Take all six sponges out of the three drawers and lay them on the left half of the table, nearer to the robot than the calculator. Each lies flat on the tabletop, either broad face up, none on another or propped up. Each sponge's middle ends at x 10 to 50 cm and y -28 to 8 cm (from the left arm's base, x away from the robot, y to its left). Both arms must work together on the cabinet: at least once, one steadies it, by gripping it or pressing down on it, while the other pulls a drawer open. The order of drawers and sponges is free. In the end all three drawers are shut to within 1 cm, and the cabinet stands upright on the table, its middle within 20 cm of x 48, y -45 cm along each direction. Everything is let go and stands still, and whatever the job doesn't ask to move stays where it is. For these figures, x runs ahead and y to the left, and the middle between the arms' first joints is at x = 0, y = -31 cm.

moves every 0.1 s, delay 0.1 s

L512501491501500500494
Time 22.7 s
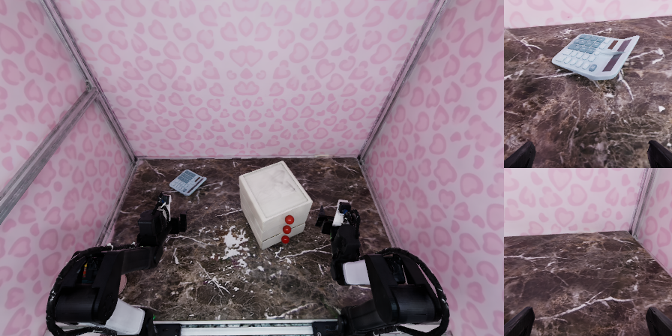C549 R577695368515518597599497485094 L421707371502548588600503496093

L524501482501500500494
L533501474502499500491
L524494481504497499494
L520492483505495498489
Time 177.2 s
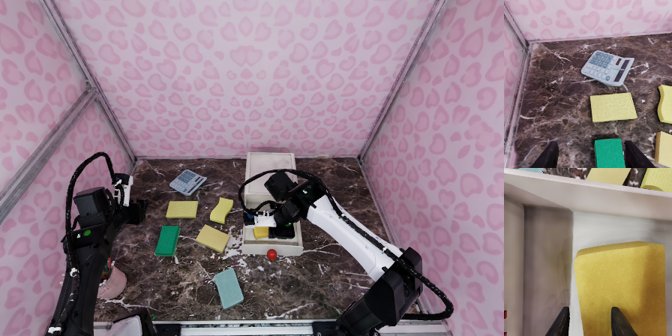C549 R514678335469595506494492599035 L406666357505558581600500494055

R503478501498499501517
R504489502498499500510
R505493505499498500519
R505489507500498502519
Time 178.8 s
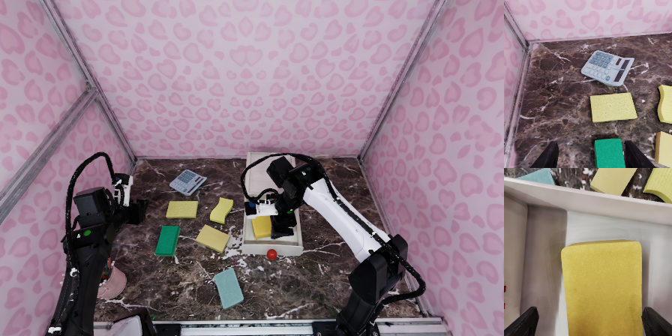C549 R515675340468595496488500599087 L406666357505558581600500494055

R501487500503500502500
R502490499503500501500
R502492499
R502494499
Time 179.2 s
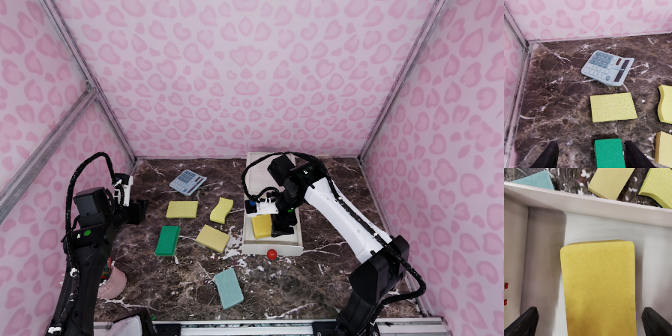C549 R515673341467594498488498599087 L406666357505558581600500494055

R501496499
hold
hold
hold
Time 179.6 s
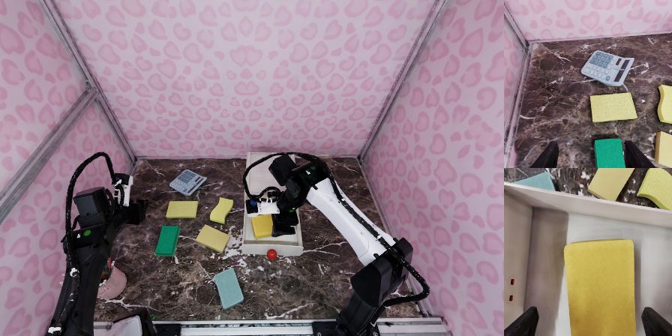C549 R515672340466594499488497599087 L406666357505558581600500494055

hold
R496509507500498500500
R491517514500497500500
R491524513500497500500
R493531511
R495535507
R497536504
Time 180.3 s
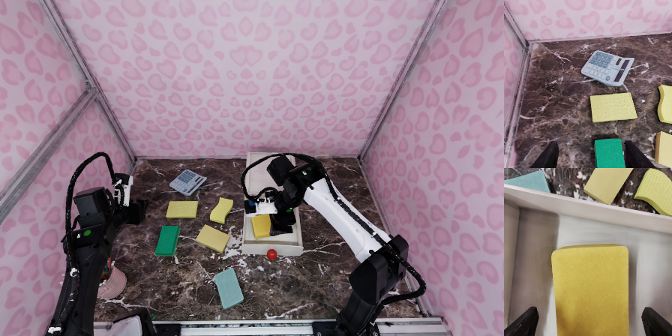C549 R513676342466594499486496599087 L406666357505558581600500494055

R497526505
R497516505
R497509505
R499509503
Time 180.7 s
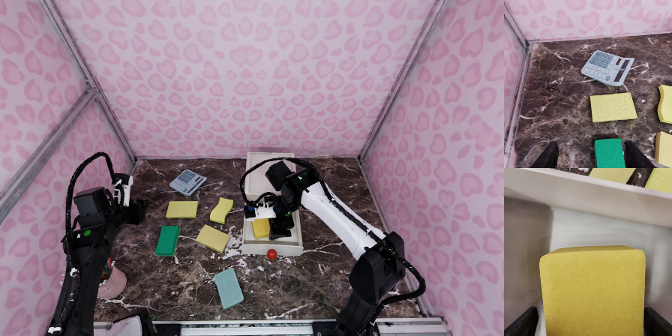C549 R513681343466594499486496599087 L406666357505558581600500494055

R499509501499500499494
R500508500498500499494
R500506499498500499489
R500506499498500499489
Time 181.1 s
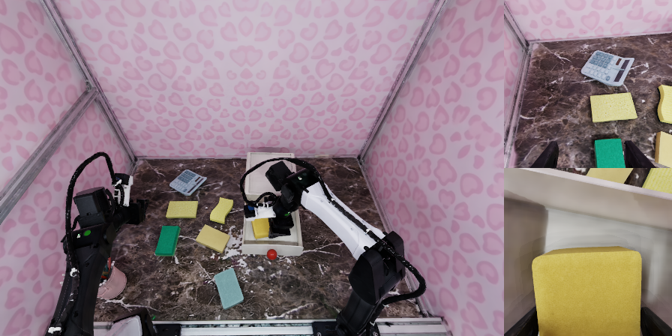C549 R513682343466594499486496599080 L406666357505558581600500494055

R500506499498500499489
R500504499499500499489
R500502500499500500489
R499500500500500500489
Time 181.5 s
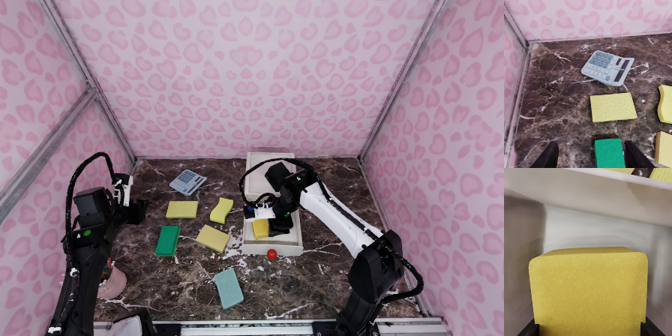C549 R513683343467594498486497599064 L406666357505558581600500494055

R499500500500500500489
R499500500500500500489
R500500500500500500489
R500500500500500500494
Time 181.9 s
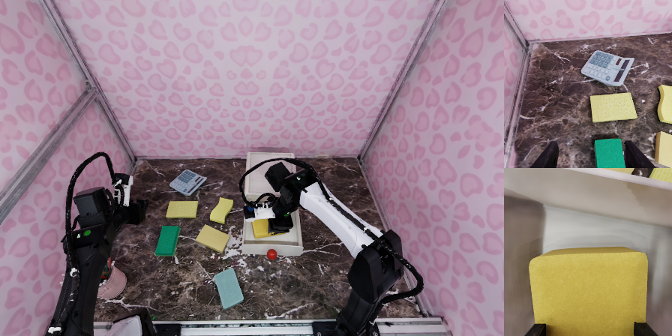C549 R513684343467594498486498599058 L406666357505558581600500494055

R499499500500500500494
R499476497501500501494
R499452494503500502504
R499430491504500504500
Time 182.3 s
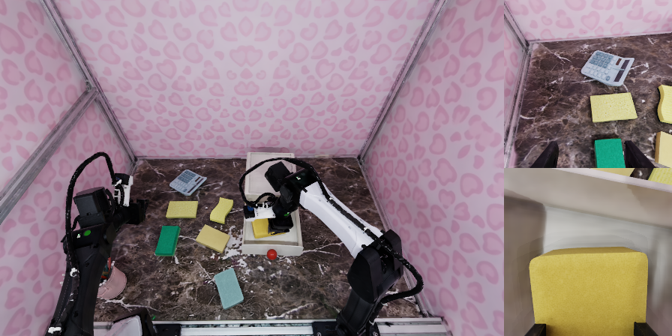C549 R513681344467594498486497599058 L406666357505558581600500494055

R501422486503500503500
R503449482
R504479481495500498500
R506503482492501496500
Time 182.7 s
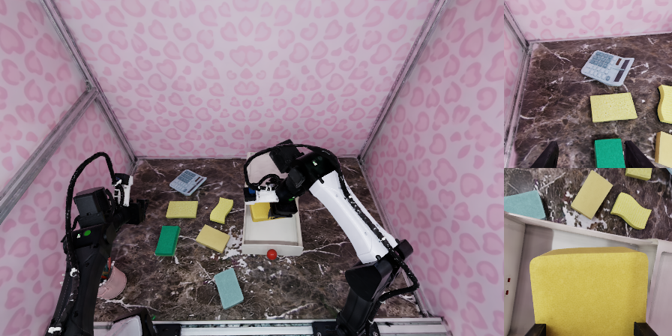C549 R512659344461592507486486598058 L406666357505558581600500494055

R503505488494501497500
R501502492497501499500
R500501494
R499500495
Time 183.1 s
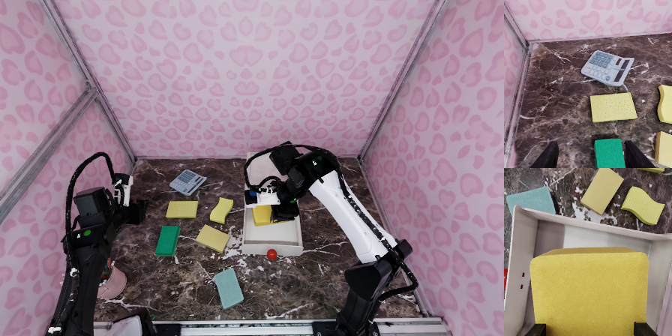C549 R513660342464593502486492599058 L406666357505558581600500494055

R499498496
R500497498
R500497499
R501497499
